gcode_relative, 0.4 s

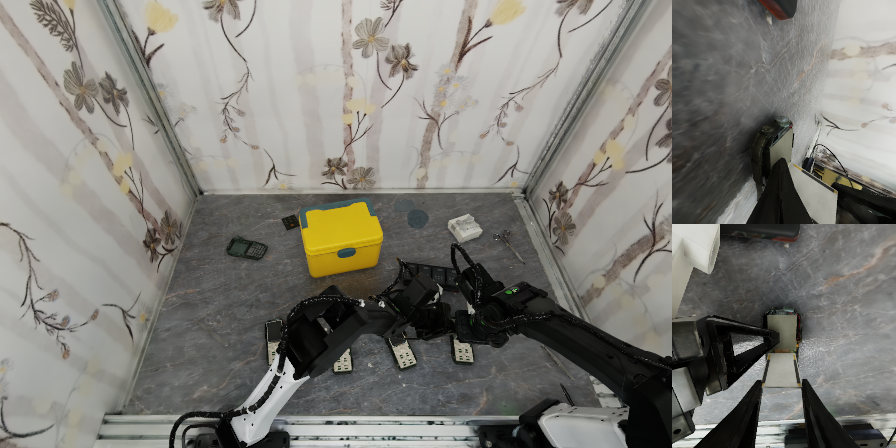R 216 -219 83, 17 -2 -99, -10 -99 1, 40. L 254 -207 26, -7 -84 -54, -5 -53 84, 0. Camera -100 94 904, 63 0 -78, -2 -100 -2

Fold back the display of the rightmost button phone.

T1 G91 G1 X6.2 Y-1.1 Z-1.1 A0.0 B0.2 C-0.1 S38.0
T2 G91 G1 X-0.6 Y0.6 Z0.0 A-0.1 B0.0 C-0.1 S0.0
